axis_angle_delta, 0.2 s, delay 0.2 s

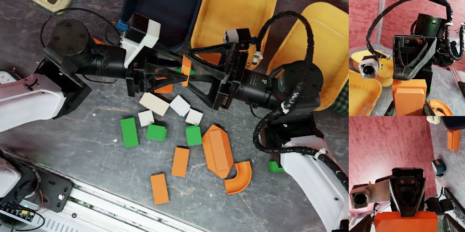R 325 47 194, -6 100 -6, -26 -7 -96, 79. L 317 63 195, 26 -96 0, -92 -25 29, 31. Camera 154 22 743, 14 4 -99, 36 -93 2

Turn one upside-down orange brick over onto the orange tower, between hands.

right position: -0.7 -1.8 -0.5; rotation: -0.89 0.36 -0.27 1.6; gripper: 8.0
left position: -0.1 0.6 -0.2; rotation: 0.27 0.88 0.40 1.4; gripper: 0.0
